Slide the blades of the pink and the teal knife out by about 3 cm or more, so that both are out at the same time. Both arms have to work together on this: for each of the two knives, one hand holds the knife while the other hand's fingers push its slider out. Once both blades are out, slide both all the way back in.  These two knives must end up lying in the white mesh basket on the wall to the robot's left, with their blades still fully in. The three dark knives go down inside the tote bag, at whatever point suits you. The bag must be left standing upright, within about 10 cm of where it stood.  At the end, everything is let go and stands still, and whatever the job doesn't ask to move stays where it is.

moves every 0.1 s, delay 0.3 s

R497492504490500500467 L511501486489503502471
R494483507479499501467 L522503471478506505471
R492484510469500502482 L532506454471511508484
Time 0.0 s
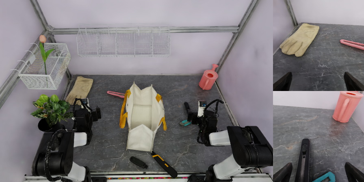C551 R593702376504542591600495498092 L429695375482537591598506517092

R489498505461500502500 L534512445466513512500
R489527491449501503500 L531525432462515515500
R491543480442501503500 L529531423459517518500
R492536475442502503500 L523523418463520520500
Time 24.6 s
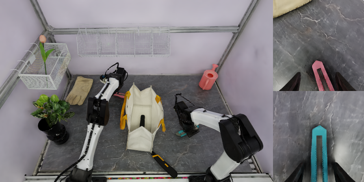C551 R581717348530594517542503409052 L452713420456583533562501578061

R499503497 L505515499496504498500
R499503497 L505513498496503498500
R499503497 L505513498496503498500
R499503497 L505513498496503498500
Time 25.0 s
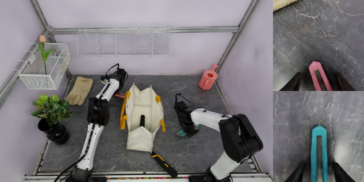C551 R581717348530594517542503409052 L453715420457584533563502578061

R499503497 L504511498497503499500
R499503497 L503510498497502499500
R499503497 L503510497497502499500
R499503497 L503510497497502499500
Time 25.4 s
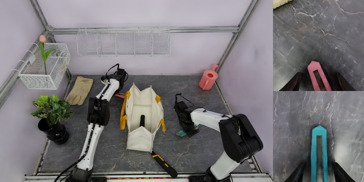C551 R581717348530594517542503409052 L453716420458584533564502577061

R499503497 L502509497497501499500
R499503497 L502509497
R499503497 L502509497
R499503497 L501508496
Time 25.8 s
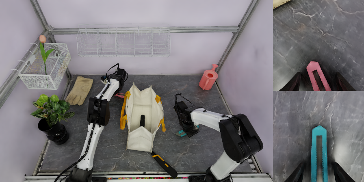C551 R581717348530594517542503409052 L453716421458584534565502576061

R499503497 L501508497
R499503497 L501508497
R499503497 L501508497
R499503497 L501508497
R499503497 L501508497
R499503497 L501508497
R499503497 L501508497
R499503497 L501508497
R499503497 L501508497
R499502497498500501460 L501504497498500499460
R499501497498500501460 L501501497498500499460
R498501497498500501466 L501500497498500499460
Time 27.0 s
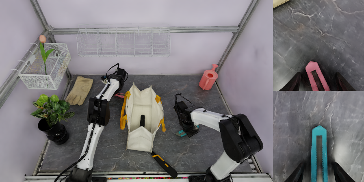C551 R581717348530594517542503409052 L454716421458584534565501576061

R498501497498500501473 L501501497498500499476
R498501497498500501473 L500501496498500500477
R498501497498500501473 L500501496499500500477
R498501497 L500501497499499499477
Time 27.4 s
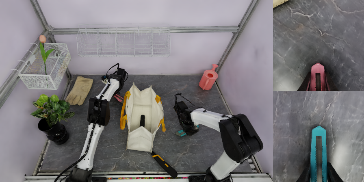C551 R581717349530594518542504409027 L454716421459584534565502576024

R498501497 L500501496
R497483497 L503486489
R496466496 L505472480
R494442494500497501490 L501453472
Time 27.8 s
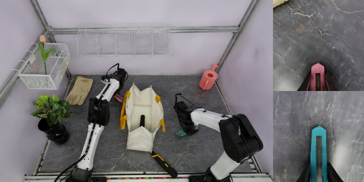C551 R581717349530594518542504409027 L454716421459584534565502576024

R493421496505495500490 L496434468500498499490
R490409489510489500490 L490408479507497496490
R489407481512484498490 L484385493516495492490
R485413474515479498490 L479371500524494488490
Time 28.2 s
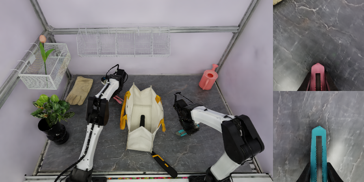C551 R580710347529594515543501410027 L454716415460587529566506575024

R482416473519475498490 L472367500529493484490
R475420477522473502490 L474369493532494482490
R470422482524472505490 L481375485534497480490
R462424487524473509490 L498381479537502479490
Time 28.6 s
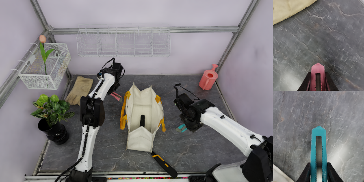C551 R571684343521592533557516419027 L452695411468589532565497576024

R456426491524474511490 L510383476540505479490
R449428493522475512490 L523386471541509479490
R445428494520476514490 L530387468543511479490
R439430495518478514490 L537393462542514479490
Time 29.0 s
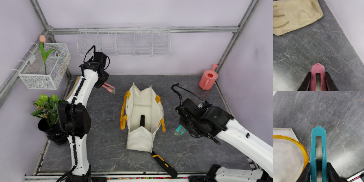C551 R556661334497583555577537449027 L446666402487585552560465572024

R434433496516479514490 L541397458542515480490
R429441496513480512490 L539408464538514483490
R426446495511481511490 L534417470533512485490
R423456494508482508490 L519432484526506489490
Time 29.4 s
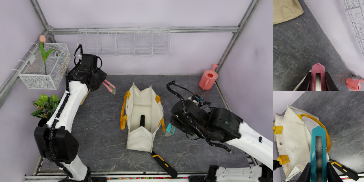C551 R535644330472574561582551475027 L455646389510568573559437551024

R420463492506482507490 L508446492520502492490
R420478492504483504490 L501455495516499494490
R421490491503484501490 L498458495515498495490
R426506491502485497490 L497458495515497496490
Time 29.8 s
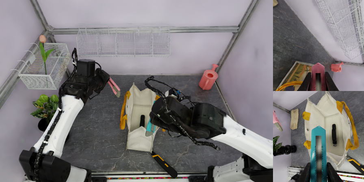C551 R513635328459571558583555492027 L464636382525554580557425533024

R430517491501486494490 L496458494514497496490
R439530492500488492490 L496460494513497497490
R446538494499489490490 L496468495511498498490
R456547495500490490490 L497480498507498499490
